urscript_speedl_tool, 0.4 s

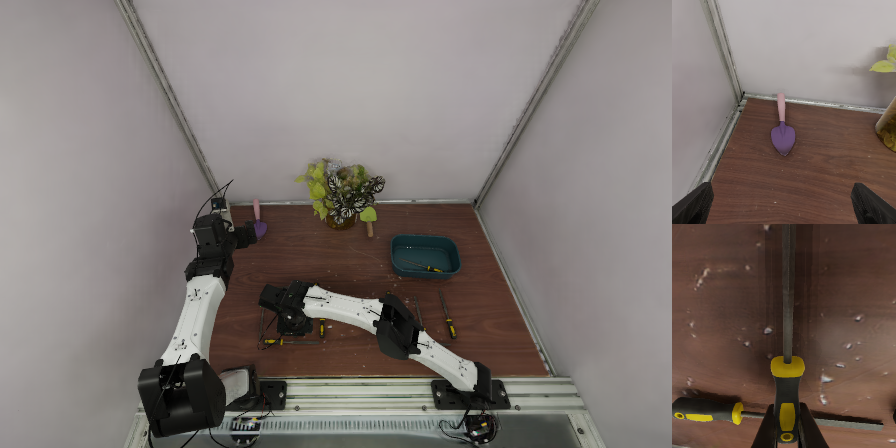R -143 868 296, -14 99 -1, 99 14 1, 14. L -318 622 525, -13 44 89, 99 -1 15, 93. Camera 897, -1 76 65, 100 2 0

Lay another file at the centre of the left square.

speedl(in_tool([0.000, 0.004, 0.012, -0.01, 0.01, 0.00]), a=5) # right
rq_move(255) # right
speedl(in_tool([0.000, 0.000, 0.000, 0.00, 0.00, 0.00]), a=5) # left
rq_move(0) # left
